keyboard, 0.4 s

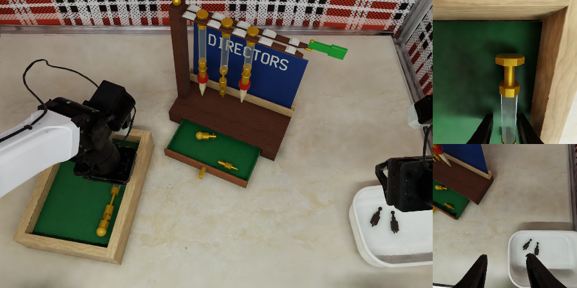R 291 502 227, -8 80 59, 99 3 10, 42. L -187 697 295, 1 100 7, 99 0 -17, 24. Camera 755, 2 88 47, 100 -3 0

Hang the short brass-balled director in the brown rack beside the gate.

R> x1 L> x1
